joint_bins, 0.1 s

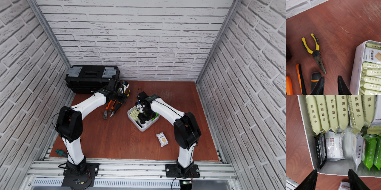R joints 36 106 85 -62 -6 -2, 291 -77 95, 2 15 -99, 61 -78 -11, 52. L joints -24 111 88 -28 6 7, 463 77 132, 53 -36 -77, -55 -83 1, 25. Camera -114 -57 900, 61 0 -79, 1 -100 1

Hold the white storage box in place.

128 127 127 128 128 127 150 123 154 170 102 135 131 69
